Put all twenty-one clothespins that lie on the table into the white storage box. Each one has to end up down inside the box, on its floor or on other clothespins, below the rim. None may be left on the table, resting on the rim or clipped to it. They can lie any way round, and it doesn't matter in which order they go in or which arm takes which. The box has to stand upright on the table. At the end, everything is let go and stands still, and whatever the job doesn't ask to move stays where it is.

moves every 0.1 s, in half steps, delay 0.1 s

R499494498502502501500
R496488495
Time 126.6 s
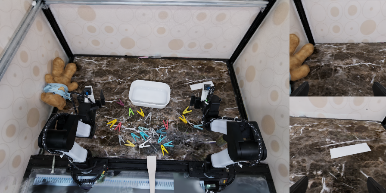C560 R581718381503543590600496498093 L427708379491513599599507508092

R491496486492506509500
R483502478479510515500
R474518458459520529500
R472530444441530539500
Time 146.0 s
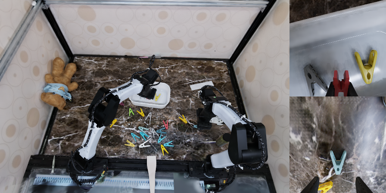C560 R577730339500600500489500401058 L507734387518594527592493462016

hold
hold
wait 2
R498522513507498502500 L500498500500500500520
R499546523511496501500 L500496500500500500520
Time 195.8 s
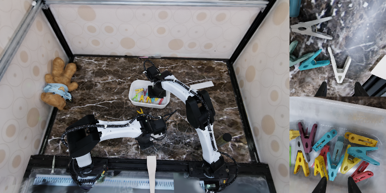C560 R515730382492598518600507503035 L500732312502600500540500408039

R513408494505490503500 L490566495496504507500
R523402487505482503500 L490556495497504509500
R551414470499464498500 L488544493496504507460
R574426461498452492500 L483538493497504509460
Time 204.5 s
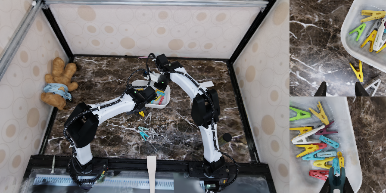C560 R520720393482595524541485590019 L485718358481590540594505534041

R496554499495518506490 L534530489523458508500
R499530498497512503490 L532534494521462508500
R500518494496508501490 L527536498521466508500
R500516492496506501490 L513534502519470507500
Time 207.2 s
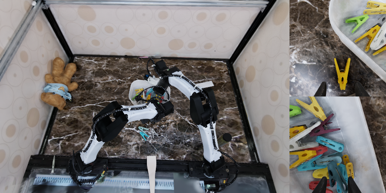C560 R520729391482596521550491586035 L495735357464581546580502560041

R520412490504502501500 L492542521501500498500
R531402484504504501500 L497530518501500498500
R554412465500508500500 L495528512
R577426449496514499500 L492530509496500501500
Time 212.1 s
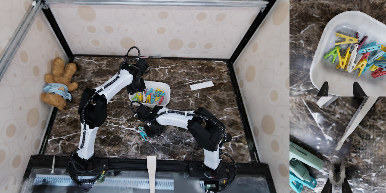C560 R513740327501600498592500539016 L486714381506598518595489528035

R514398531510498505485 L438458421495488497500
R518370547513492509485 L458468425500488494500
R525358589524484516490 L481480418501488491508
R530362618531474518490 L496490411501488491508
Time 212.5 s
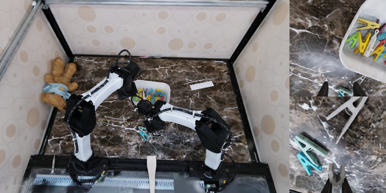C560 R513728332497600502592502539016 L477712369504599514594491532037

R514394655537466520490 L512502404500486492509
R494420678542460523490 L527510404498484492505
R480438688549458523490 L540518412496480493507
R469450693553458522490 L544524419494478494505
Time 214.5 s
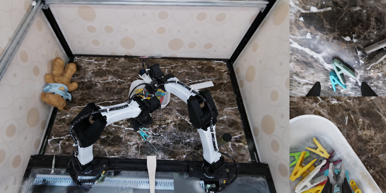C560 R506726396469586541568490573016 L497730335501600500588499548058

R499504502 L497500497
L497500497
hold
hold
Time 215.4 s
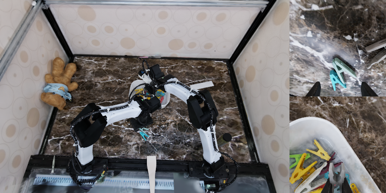C560 R505727396467585541567490574018 L496731334501600499587500549058

R502460499502502501517 L498570499501500504500
R504420501505502503500 L493566496
R518404499504508501500 L494546500503500503490
R530390497504516501500 L494536500503500503490
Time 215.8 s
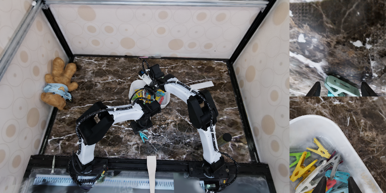C560 R505726396468586540567490574035 L496740333498600497587503548056

R556398477499528498500 L492528500501500504460
R579414459493538498500 L487526500501498504460
R590430447490550501500 L487482504502500501468
R595446435488558502500 L488438510504500499484
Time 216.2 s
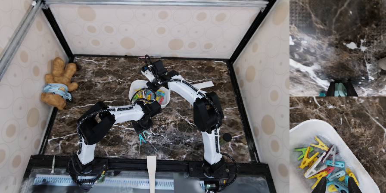C560 R511715393472586542574492567035 L497741334500600499587500548016

R577460422490560501500 L472410519506510498484
R556468410492558502500 L464386532509522495484
R547478406495560504508 L445378561516546491490
R537482403497562505508 L431384582520566492490
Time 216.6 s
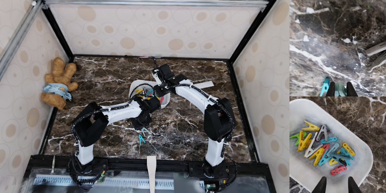C560 R522712381483589541588495546037 L495730336502600500590498544016

R529490405499566504508 L433398610529586491490
R524496407501568504505 L444408632539598490490
R507512412501570502507 L463434652542604493490
R495526416499570498505 L476456660543608497490
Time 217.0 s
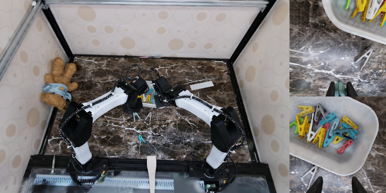C560 R522715365493591541597498523048 L486716354509599510599490512016

R474526435504570499507 L497468668548608500490
R459528450506570500505 L510480669549608504490
R455536468506566500505 L532488666554606504490
R453532483509562501500 L550488669558602505490
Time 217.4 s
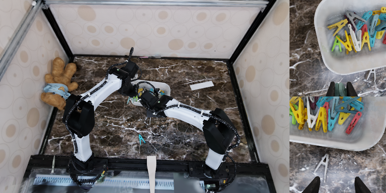C560 R514721353504592539600498496056 L483712378516596522593492464016

R468524497511552501500 L567514645557594508490
R481524506511544501500 L574538619551588509490
R499518509510532497500 L553570570535572512490
R507510510508524498500 L532586536523560514490
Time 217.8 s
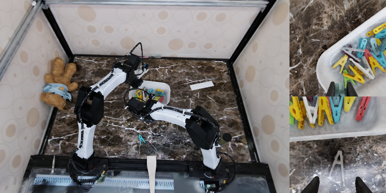C560 R505729351510592539597500475058 L490719397523592531569507428016

R509498510507516496500 L518566511516542510490
R509488510509510495500 L510548499508530506490
R509486510509506495500 L510522505509520501490
R511486509508506493500 L508506512510512497490
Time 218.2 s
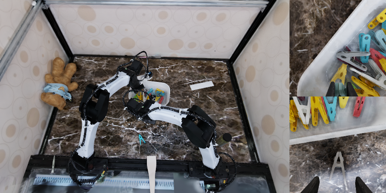C560 R505731351512592538595501469058 L492730397523593528552513416016

R511486507506504494500 L506504513508508498490
R511486507506504494500 L505504511507506496490
R510488505506504494500 L505504511507506496490
R509492503505502494500 L505504511507504496490
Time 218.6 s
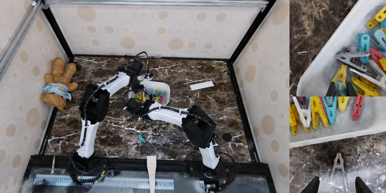C560 R506730352513591540595501468058 L492730398523593529551514415016

R506496500 L507502508505504496490
R502496499 L505498509
L504498505
hold
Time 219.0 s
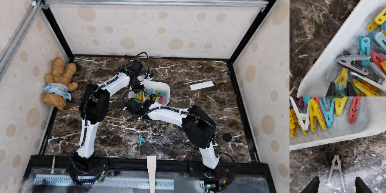C560 R507730352515590541594499467058 L493730399525592531549515414016

hold
hold
hold
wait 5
R494530500499498502500 L499502498498498501520
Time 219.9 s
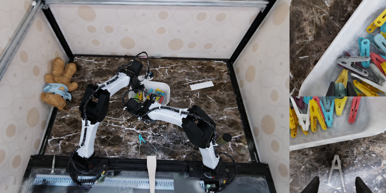C560 R507729353515590541594499467058 L493730399525592531549515414016

R490560501497496505500 L499500498498500501520
R501572504 L498462499502498499517
R512576505494500500500 L494422500505498496500
R514562504494500500500 L478410488501492496500
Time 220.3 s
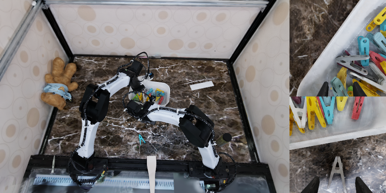C560 R506735352515590541595499468058 L493731398525592529549514414035

R508548506496500499500 L464398480498486494500
R511540501496500499491 L438396462493470492500
R511536496495500497491 L415408447488454489500
R515534493493500496460 L400432426482440489500
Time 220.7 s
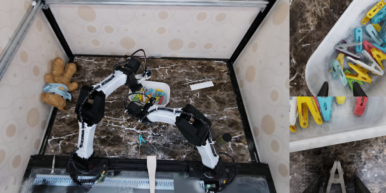C560 R506740353514590541595500467052 L487722394523593527555510417035

R519534492492500494460 L401448417478430490500
R506486492496498499468 L416462411480426489500
R495434491501498504483 L425470406481422493500
R504406480499498502483 L446478393484422495506
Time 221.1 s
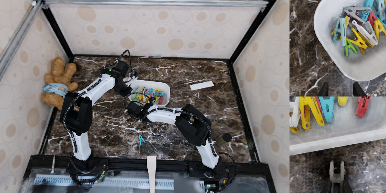C560 R506740354515590541594500467018 L473718379519596521578498437035

R513382475499498502483 L462484390484422496506
R531360480497498503490 L480490387486420496507
R551356489492500502490 L494496385486418496505
R564370516484496509490 L510500390487414498507
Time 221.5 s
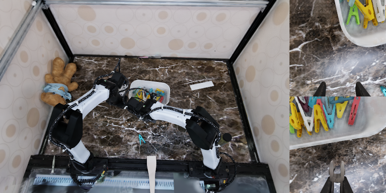C560 R507723352513590542595501468018 L468719360514598515595491469043

R571384539478492517490 L520502394487412500500
R571432574470490520490 L535510403486410502506
R560470594467486521490 L545518409485408505500
R535508615469484522490 L562518422485408507506
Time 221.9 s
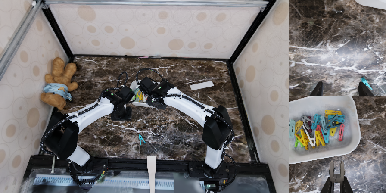C560 R520704365504594534593508465018 L476723339510599507599489509052

R516540627474482523490 L574518433488408508500
R494578609483484520490 L575520446488414510500
R478596591495486518490 L579512459492418509500
R478602544497488511490 L566506478496432507500
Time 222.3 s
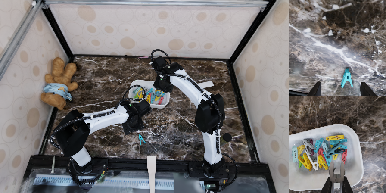C560 R524711384498597525593512465018 L489728328505600501592495540056

R476600516495490506490 L554506485496442507500
R489580493492494502490 L532504494498460507500
R496562487492494500490 L518500499500472506500
R495538489494496502490 L506494500502484506500
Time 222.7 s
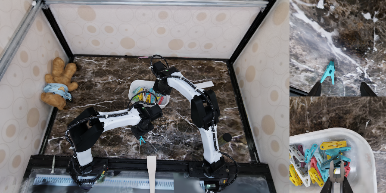C560 R524726386497598521594510467018 L499732325503600498579499561056

R493522496497496503490 L502490501502490506500
R491516499499496504490 L498488501501494504500
R491516499497496505490 L494488502502496506500
R493516498497496505490 L494488500502496506500
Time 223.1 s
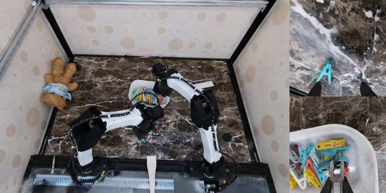C560 R524727385497598521594510467018 L500732325503600498577499564056

R493516496 L494488500502498506500
R495516497 L494490500
R497512497 L492494502
R498506501 L492496502
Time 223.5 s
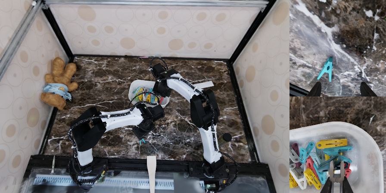C560 R523728385495598520594511468018 L499731325502600498576500564056

R501504498 L497498503
L499498504
L501498504
hold
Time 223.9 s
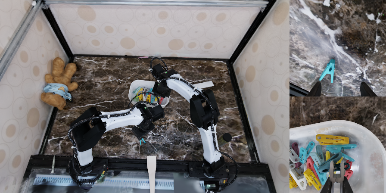C560 R523729385495598519594511469018 L499731325500600499576501565056

hold
hold
R502498499499500498519 L497490497501514498500
R502498499499500498519 L493482492501528498500
R502498499499500498516 L487486479501546498500
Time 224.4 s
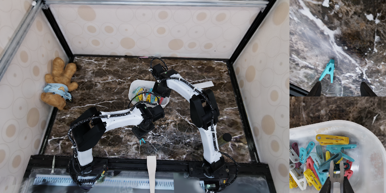C560 R523729385495598519594511469027 L499731325500600499578501563056

R500498500 L481490466501560498500
L479500467501552498500
R499496502 L482510476500538500500
R499496504 L491508490501522498500
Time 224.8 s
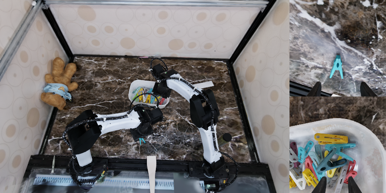C560 R523729384495598518594510468035 L496730320499600499591501542056

R497494505 L499504496501514496500
R497494505 L501500498501510496500
R497496505 L501498498501508496500
L501500498501506496500
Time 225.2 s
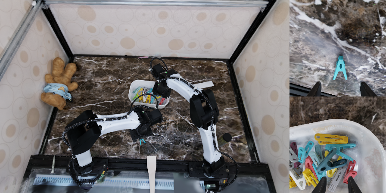C560 R523729385495598518594510468035 L495730320499600499592502539056

L501500498501504496500
hold
hold
hold
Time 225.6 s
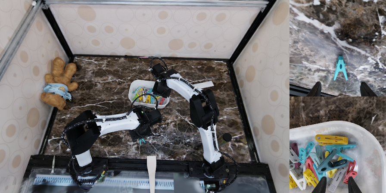C560 R523728385495598519594510468035 L495731320500600499593500537056

hold
hold
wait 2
R501460498503500503500 L509524501503500495500
R503420497506500505500 L521548506505500490500
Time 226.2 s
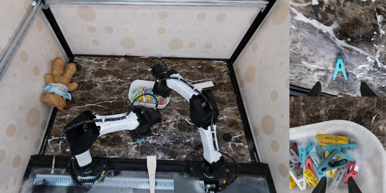C560 R523728385496598519594510469035 L496731320501600500593499537056

R519404480503498503500 L514556504504500493500
R534396462501496504500 L510554505501500498500
R560392444508492506500 L503550503499498502492
R579396432516488510500 L498548499496498507492
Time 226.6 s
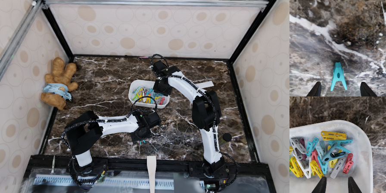C560 R524719383495598520595511470035 L496737320504600501593496536054

R599418420515486508509 L493538498496498507460
R600434423515486508509 L493528498497498505460
R580454434512488507527 L492482502499498502469
R565470440508488506523 L489442505501498502484
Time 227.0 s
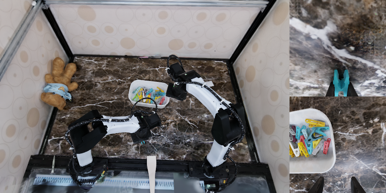C560 R542707368493597524596513474055 L496740320503600500593497536016

R543482457506490506533 L484408522502506501484
R532488467504492505523 L485382540506512498484
R515490481502494506512 L494390583510528499490
R507490488502496506500 L499410613511540503490
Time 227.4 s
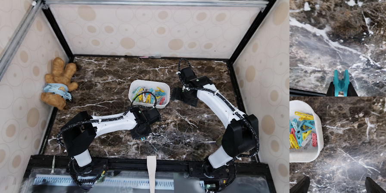C560 R548706363492597525596513477088 L497726323507600503594492532016

R503490489502498506500 L519428643520552502490
R503490489504498505500 L534444659525560501490
R503494491502498506500 L560460670535566498490
R503496491 L580464680544566495490
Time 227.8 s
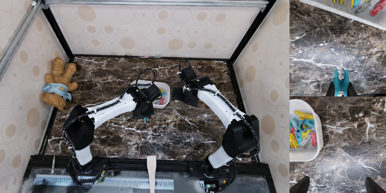C560 R549706362492597524597514478088 L503712346515598512598483510016

R501498491499498504500 L599478679549566495490
R501502491 L611492679553564494490
R502504493499500502500 L609532651547558498490
R501506491 L603566625544552501490
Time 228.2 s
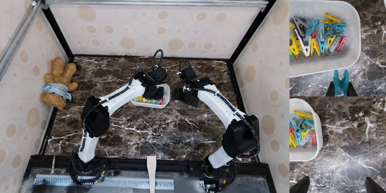C560 R549706362492597524597514478088 L519707371527593527595480475016

R501510491496500501500 L560606574528542510490
R502514493 L531626541517534514490
R504514493 L505602517509524514490
R504512493 L495580510504514511490
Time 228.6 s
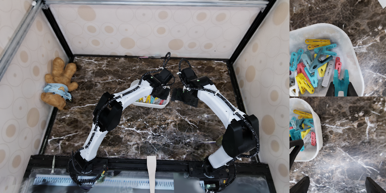C560 R549707362492597523597513478088 L526724380528592529587489452016

R502508493 L498548515504508507490
R502508493 L501530518505502503490
R502508493 L504526520
R502506493 L503526518
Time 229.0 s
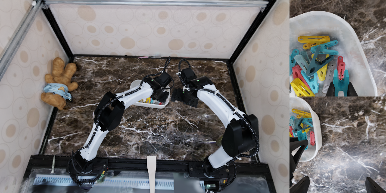C560 R549708362493597522597512478088 L526727379527592528586490449016

L501526518
R498496501 L501528516
R499494502 L500524515
R499494502 L503514510
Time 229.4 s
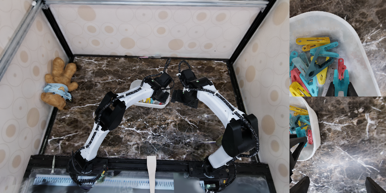C560 R549708361492597522597513477088 L526730380526592528586491449016

R500494500 L502500508
R500494500 L504494505
R500494500 L503494503
R500494500 L502494501
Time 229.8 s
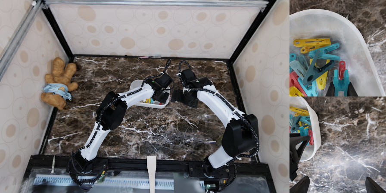C560 R549708361492597522597513477088 L526731381526592529586492449016

R500494500 L501494502
R500496500 L501494502
L502494501
L502496499
